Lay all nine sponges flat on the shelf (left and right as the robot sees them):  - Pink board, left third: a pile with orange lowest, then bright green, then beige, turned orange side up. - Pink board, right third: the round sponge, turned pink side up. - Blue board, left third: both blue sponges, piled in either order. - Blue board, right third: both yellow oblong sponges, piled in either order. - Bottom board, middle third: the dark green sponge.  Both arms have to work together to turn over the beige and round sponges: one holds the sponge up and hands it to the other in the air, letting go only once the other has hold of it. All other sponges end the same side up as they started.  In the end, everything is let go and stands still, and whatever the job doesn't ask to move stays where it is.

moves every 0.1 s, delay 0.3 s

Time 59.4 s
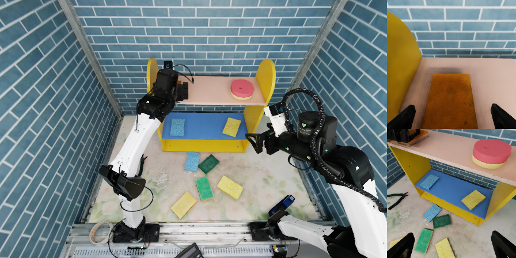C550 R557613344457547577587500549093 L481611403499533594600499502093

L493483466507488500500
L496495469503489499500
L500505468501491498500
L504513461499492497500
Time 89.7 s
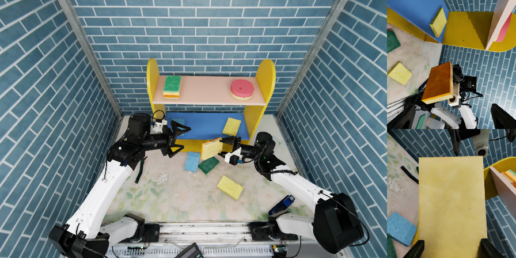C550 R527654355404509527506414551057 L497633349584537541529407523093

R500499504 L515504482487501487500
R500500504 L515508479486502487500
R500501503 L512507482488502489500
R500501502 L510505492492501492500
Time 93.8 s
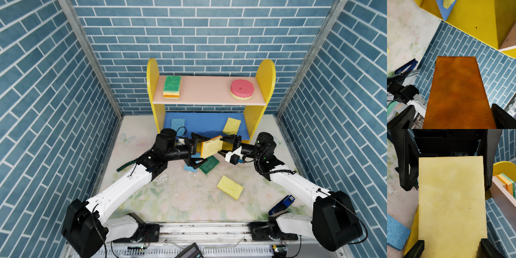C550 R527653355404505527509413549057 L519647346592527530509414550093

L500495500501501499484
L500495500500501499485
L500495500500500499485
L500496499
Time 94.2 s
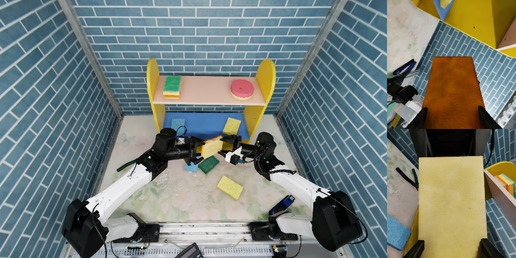C550 R527653355404505526509413549057 L519646346592526530508413549056

L500496499
L500496500
L500496500
L500496499
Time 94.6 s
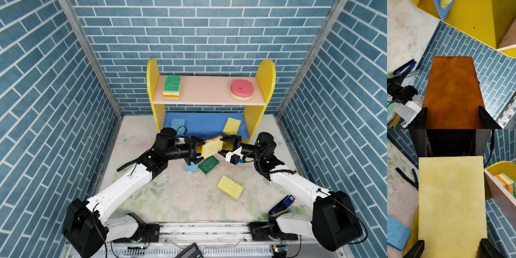C550 R527653355404505526509413549057 L519646346592526530508413549056

L500496499
L500496499
L500496499
L500496499
L500497499
L500497499
L500497500
L500497500
L500497500
L500497499
R500500501500500500538 L500497499
R500500501500500499538 L500497499
R500500500499500500526
R499500498 L499510499
R512507497493500499500 L499513500499500503490
R525515497487501497500 L499513500499500503490
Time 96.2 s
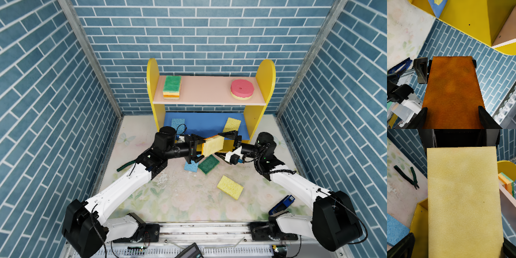C550 R527653356404505528509412547093 L520642346593523530506413548056

R528516496486501497500 L499513500499500503490
R526521488482502497500 L490512498506498509490
R521525481478502496500 L480511495512496514490
R520531477475505496500 L476502498517493516490
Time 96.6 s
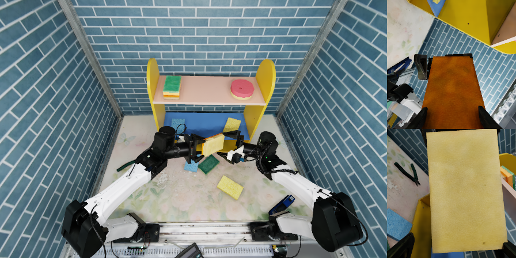C550 R532654358405508531510415551093 L520642346593522530505412548056

R520537477474509495500 L476495503519491517490
R517543478473510494500 L479493511519490519490
R517545480472512494500 L480489515519489520490
R517546483472513493500 L480485516519489520490
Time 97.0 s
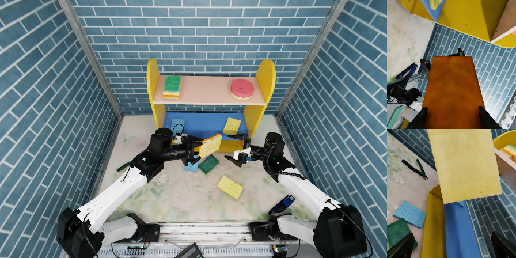C550 R539659355408517535510424564093 L516641344590525535512407536056

R517548483471513493500 L479484515519488521490
R516547486471512493500 L478484514518489522490
R516546488471511493500 L478484513518489523490
R517545489472511493500 L478484514517489523490
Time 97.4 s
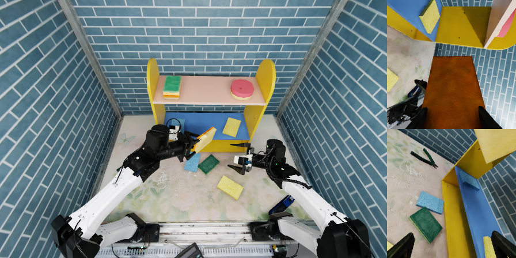C550 R544670350414532540513439578093 L510636348582530548525405518056

R517545489471511493500 L479486515516489524490
R518542485471512494500 L479487516515490525490
R519538480472514495500 L479488516515490527490
R520533472474516496500 L479488515515490526490
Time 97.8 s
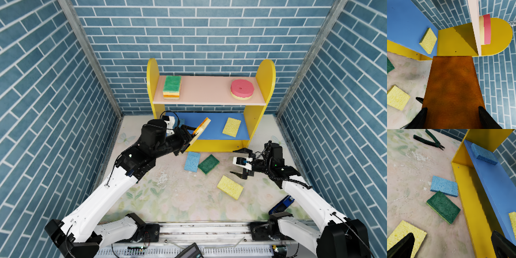C550 R549682348422549539518457589093 L505627351572532561540408501056

R521533465475517496500 L480487513515490525490
R521531459477517497500 L480485512515490524490
R520529458479517497500 L481484511514491524490
R514522468484513499500 L485491510510492519490
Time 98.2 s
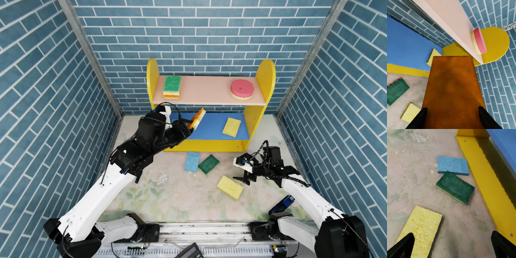C550 R555692344431563536528477593093 L500619354561533572557419489056

R512521471485513499500 L485491510509492518490
R512521474487512499500 L486493509508493517490
R511520475488511499500 L488492509508493516490
R508519477489509500500 L489492508507494513490
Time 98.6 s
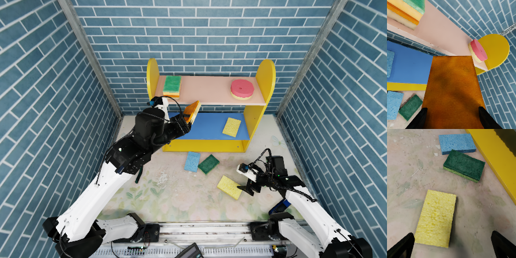C550 R560697334440571537541488591093 L496612356551531580571432481057

R505518480490508500500 L491495508505494512490
R503518482491507500500 L492497508504494510490
R502516484492505501500 L494499507503495509490
R500515487493504501500 L494500506502495508490
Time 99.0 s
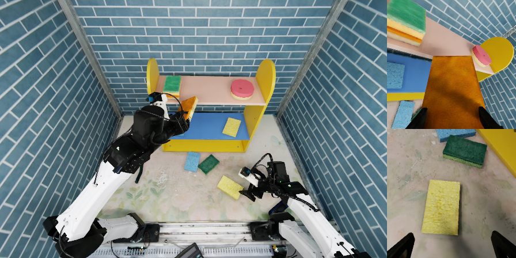C550 R563701329445575538549492587093 L493608357545529585579442479057

R499515488493503501500 L495499506502496507490
R498515489494502501500 L495498506502496506490
R497515490495502501500 L495498506501496506490
R497512492496501501500 L496499506501496505490
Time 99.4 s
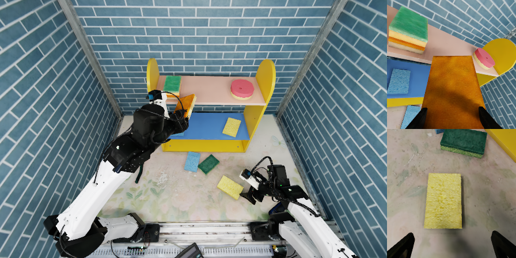C550 R565703327448576538554495584093 L492606359541528587582448478057

R497508494497501502500 L496501505500496504490
R497504497 L496504505499496504490
R497503497 L497504504499497503490
R497503497 L498504504499497503490
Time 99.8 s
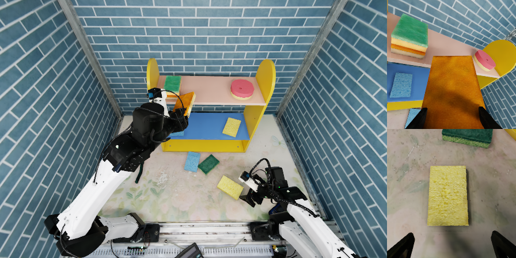C550 R565707325450579536555498583093 L492605359539527588584450478057

R497503497 L498504504499497503490
R497503497 L498503503499497503490
R497502498 L499502502
R497500498
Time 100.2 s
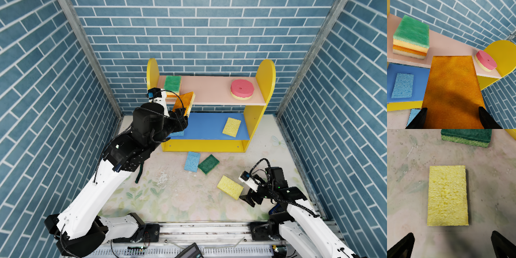C550 R565707325450579536556498583093 L491605360538527588585451478057

R497499499
R498499499
hold
hold
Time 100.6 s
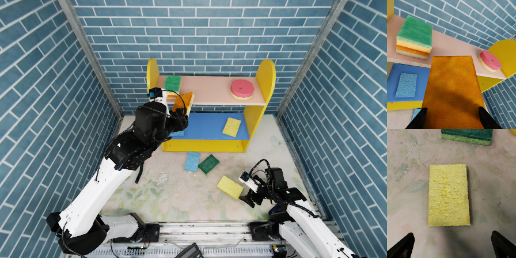C550 R565708324449578536556499583093 L491606360535529589586453481057

hold
hold
hold
R493507511504501501500 L503494512503500506490
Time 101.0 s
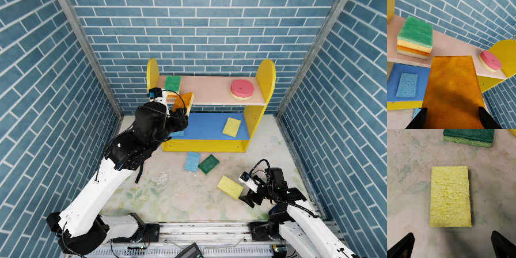C550 R564707324448578535556500583093 L491606360535529589586453481057

R485514522509502502500 L506488524506499513490
R485513523509503502500 L505489525506499513490
R490512521507504501500 L489494524506498514490
R493508520506505500500 L470495522506496514490
R494512514504503500500 L461489522507496513490
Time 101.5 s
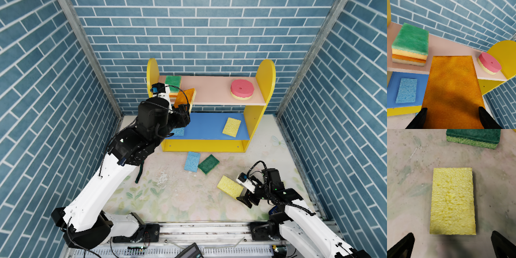C550 R561712324446577534554500584093 L493603364535527590588459478057

R496515508501502499500 L470487527506495513490
R500515504500502498500 L480490533505494515490
R500512503500502498500 L488496535503493515490
R500505505502502498500 L490506540500492516490
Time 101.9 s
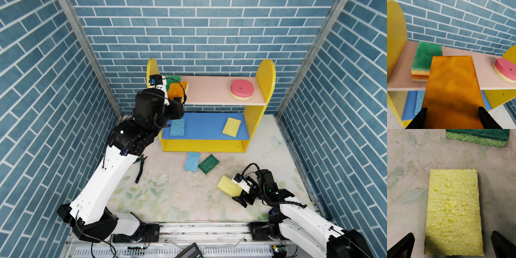C550 R558717326446577535554500584093 L484600372524526593595472483057

R501501506502502498500 L489508541498492517490
R502500506502502498500 L490505531498493513490
R503500505502502498500 L492510530497495511490
R503500505501502498500 L493514530497495509490
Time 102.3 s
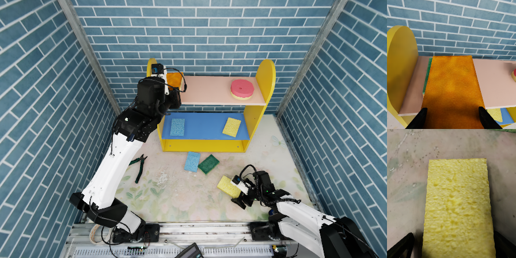C550 R557722326446578532554502584093 L481598384515525596598486488057

R503500505501502498500 L494515530498496506490
R502500504 L496519528498497504490
R501499503 L497519520498498503490
R501499502 L496514515499499501490
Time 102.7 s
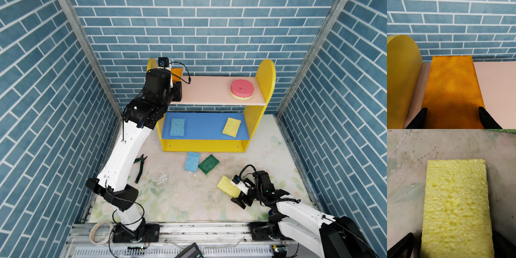C550 R558722326447578533554502584093 L480600394508528596600497493057

L497509511
L497507509
R500499501500500500460 L499505507
R500499501500500500460 L500506507
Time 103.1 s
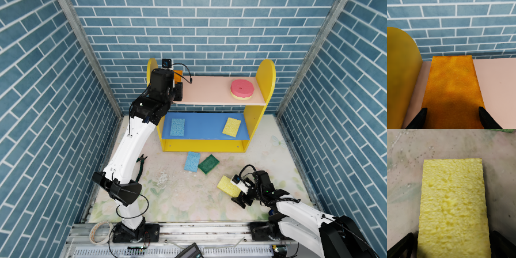C550 R558722327448578534555500583093 L479605399505531595600501495057

R500499501500500500466 L499506507500500500538
R500499501500500500479 L499507507500500500538
R500499501500500500479 L500505505500500500526
R500499500500500500479 L501503503
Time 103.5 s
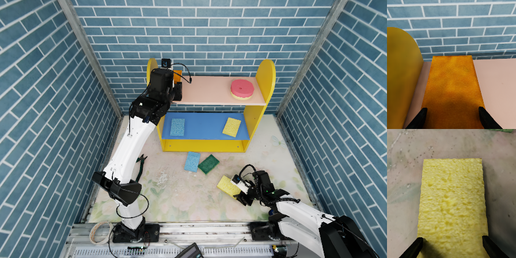C550 R558722327448579534556500583063 L479605399505531595600501495062

R503493492496500499490 L500490493501500499500
R506486484492500497490 L499482484502499499500
R506473487495500499490 L504477474504500498500
R507465492499499500490 L507476467507500498500
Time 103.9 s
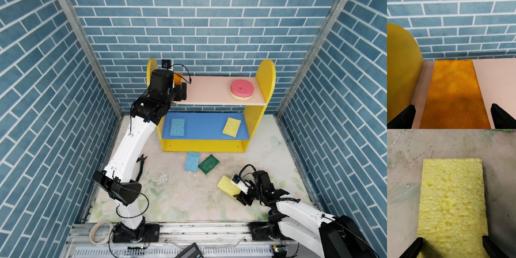C550 R558722327449579534556501583063 L479607401504531595600501495093

R507464494501499501490 L511475460509501498500
R505474493 L506474465509500497500
R500477497498502501490 L506478466508500496492
R497478503497508501490 L510489466504501496492
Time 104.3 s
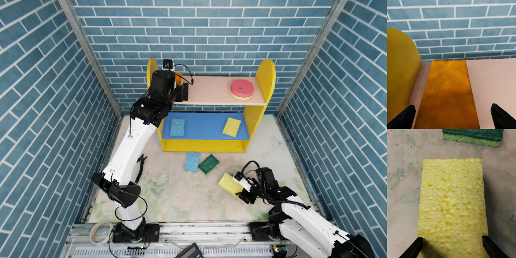C550 R559711327449578536557499582063 L482605397506529596600501493093

R496474509498513501490 L516503462500503497495
R493474518499516502490 L514514467495502498500
R493478523498518502490 L506523473492499498500
R493481528498519503490 L500531477488496498500
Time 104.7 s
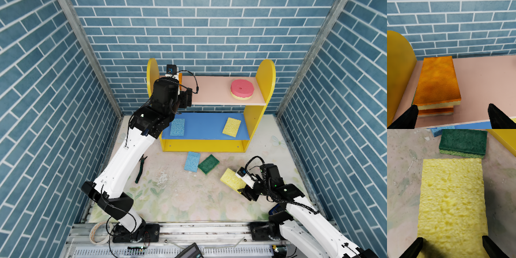C550 R560702328450578539560498580063 L487603387511525596599500489086

R495484525500516503490 L497529480488496499500
R493481527503516504490 L496532480488496501500
R491476530505517504490 L495536481489497502500
R487474534506518505490 L496543480488497503500
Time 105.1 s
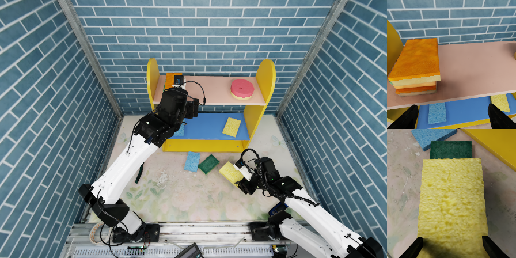C550 R557697334457580542571502570063 L493611381514532594599498486086

R490478528506514504490 L495529482491497502500
R492480525506515504490 L495525483493497501500
R493480524507517504490 L495527483495497501500
R490479526507518504490 L496535482494497501500
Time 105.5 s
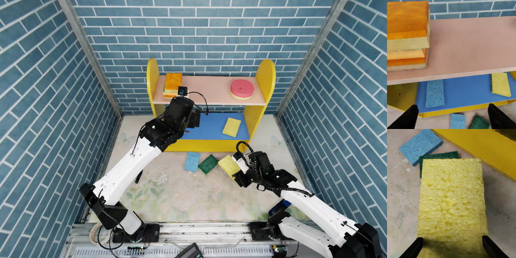C550 R555692340463580548580502559062 L495624377513544589599499486086

R491479525509520505490 L499536483496498500500
R493479523510521505490 L500532485499498498500
R495481520511521505490 L499527486501498497500
R497482519511520504490 L500523487503498496500
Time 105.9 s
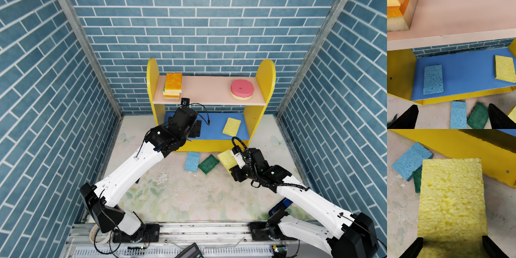C550 R552689345469579554588501548062 L496637374511552585599502486086

R499483519510518504490 L500522488503498495500
R500483518510517504490 L500524488503498496500
R499484516509513504490 L500526488503498496500
R497486513508510503490 L501527488504499496500
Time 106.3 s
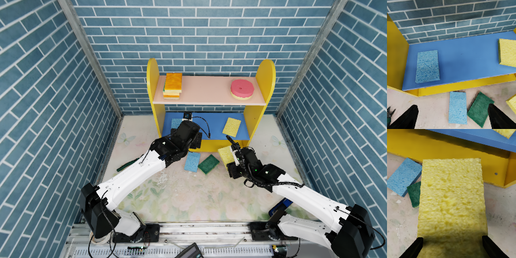C550 R550687349479575562594500533062 L497652369512556582599502484086

R496487511507508503490 L501527488504499496500
R496488510507505503490 L501526489504499496500
R497489508506504503490 L502524489504499495500
R497489508506503503490 L502525489504499495500
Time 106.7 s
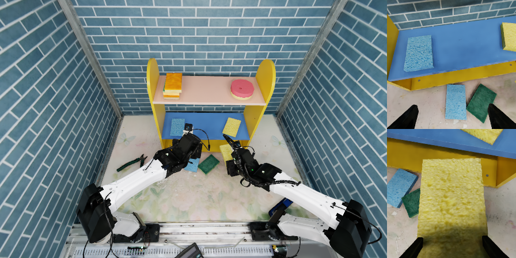C550 R550686351486573567597499522062 L498666365514558581598501482086

R497490507505502503490 L500512493505498496500
R497490507505502503490 L500513494505498496500
R497491506505501502490 L501516494505498496500
R497493504504501502490 L500529490503499497500
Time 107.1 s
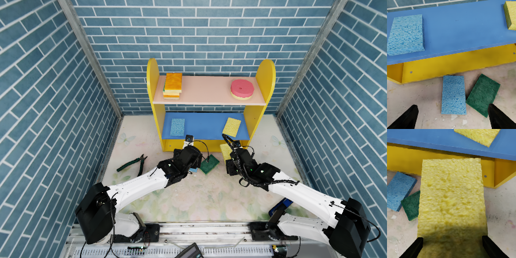C550 R550685352487572568598499520062 L498681361516558580598501479086

R498495502 L500522493502499498500
R499497501 L501523495
L502522496502499499500
L501527494
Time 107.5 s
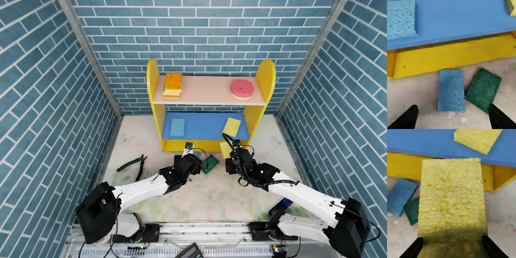C550 R549683353487569571598500519062 L499688358519557580598499478086

L499526494
L499517496
L499511499501498500500
L499509501
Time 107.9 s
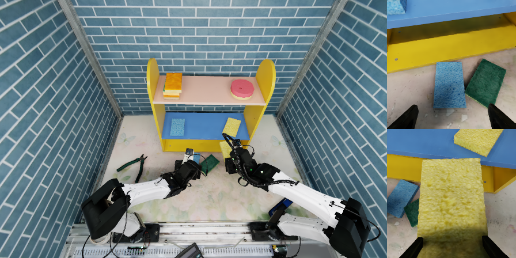C550 R549683354487568572598500518062 L499697356520557580597499476086

L498510501
L496512500500497502500
L495512499500497502500
L496511499500498502500
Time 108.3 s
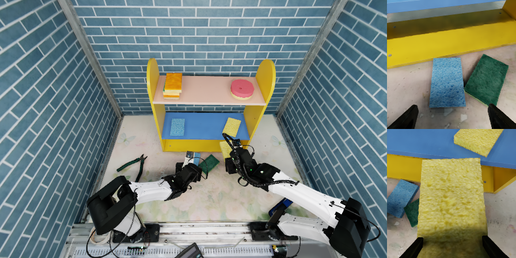C550 R549683354487568572598500518062 L500702356521556580597498476086

L495511499500498502500
L495509499500498502500
L496506499500498502500
L496504499
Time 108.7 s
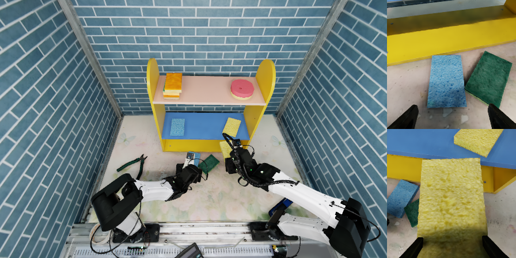C550 R549683354487568572598500518062 L500705356521557580597498476086

L495503499500498502500
L495504499499497502500
L495504498499498503500
L494504498499498503500
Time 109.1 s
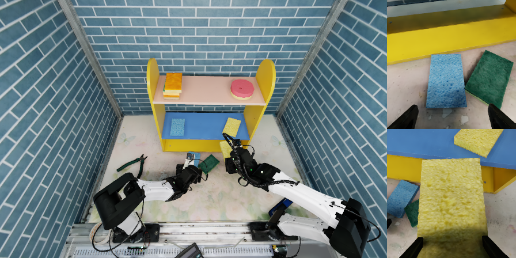C550 R549683354487568572598500518062 L500706356521556580597498476086

L495504498499498503500
L496503498
L497503498
L499502499
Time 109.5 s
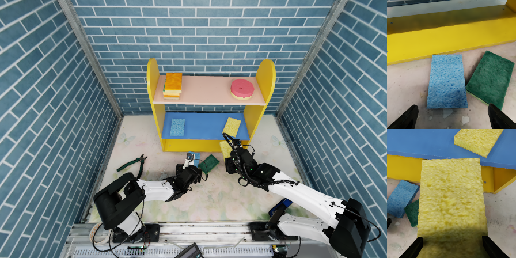C550 R549683354487568572598500518063 L500706356520556580597499477086

hold
hold
hold
hold
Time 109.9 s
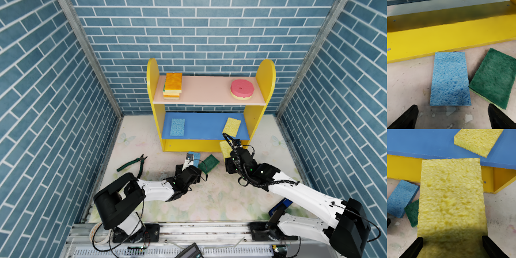C550 R549683354487568572598500518063 L499707356518557580598501478086

hold
R503493513501505500490 L504504507502500497500
R506486526502510500490 L506510514504501495500
R508483533503513501490 L508511518505501494500
R511489539502515500490 L507512516504501495500
R513494540501515499490 L506510514503502496500
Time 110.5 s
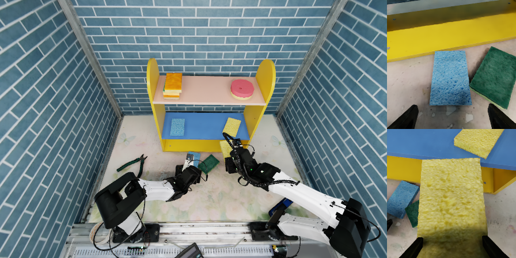C550 R548681355486568572598501517062 L499709356518558580598501478086

R512495544501515499490 L506512511502502497500
R511498532501512498490 L505507509502503497500
R511498532501511498490 L505507507501503497500
R511498535500511498490 L504506506501503498500
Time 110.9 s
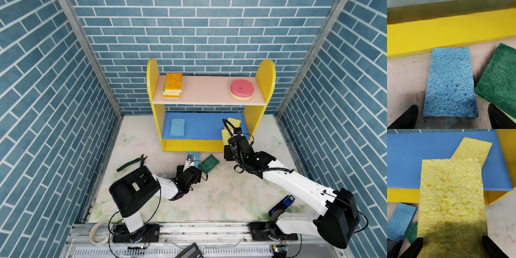C550 R549675367495565576600503505063 L499716360516557581598501480086

R511498539500512498490 L503508504500502499500
R512501541499511498490 L503505503
R513504540498511497490 L504500504500502498500
R512506530498508497490 L504498503500502498500
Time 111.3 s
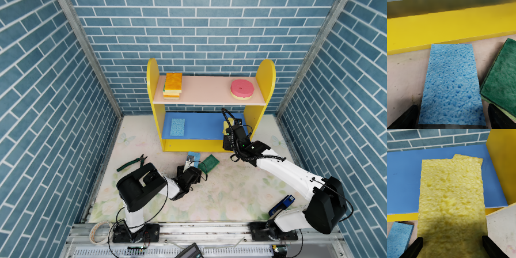C550 R550671379502563577600504494063 L499720361516557581598502480086

R511513528498507497490 L504498503500502498500
R510519527498506497490 L503499503500502498500
R510525528498505498490 L503499503500502498500
R510529525499504498490 L504498503500502498500
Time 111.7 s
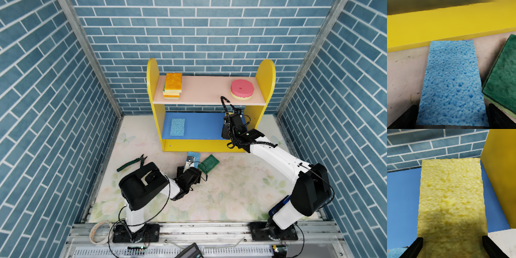C550 R552669391508563577599504486063 L499721361516557580598502480086

R509526517499502498490 L504498502
R506522513 L503498501
R505520508 L503498501
R504520506498500498490 L502498501
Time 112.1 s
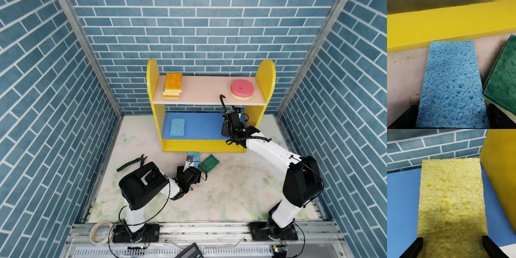C550 R554675397513564576598502482063 L499721361517558580598501479086

R504521503497500497490 L501498502501500500460
R504521502496500497490 L500499502501500500460
R505520502497500497532 L500499501501500500473
R505519502497500497532 L500499501501500500477
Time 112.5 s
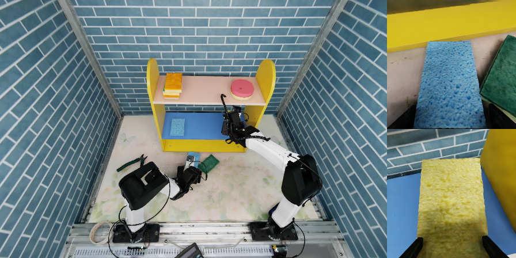C550 R554675399513563577598504481063 L500721361518558580598500478077

R504517502497500498524 L500499500500500500477
R503512501497500498500 L500499500500500500477
R499495493 L496494496498500502490
R497480484500498500500 L492489493496500505490
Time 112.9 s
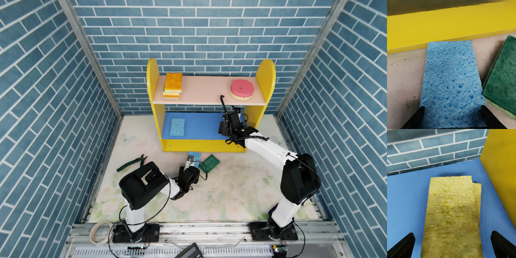C550 R555678400514564576598502481093 L500721362518557580597500478064

R491475472503494499500 L493474491497499504490
R487470462506491499500 L495460490499499501490
R482467456508488499500 L497454490500499499490
R486470471508491500500 L495470491
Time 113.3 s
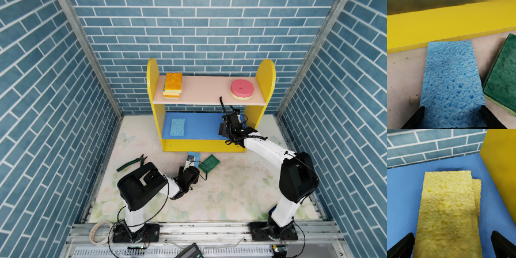C550 R555680399515565574598500481093 L499719361517559579597502478064

R490477475509491501500 L498473491503496502490
R491485473510489501500 L500473491506494503490
R489489465510486500500 L502462492510492503490
R495484465510480503500 L506457495513491500490
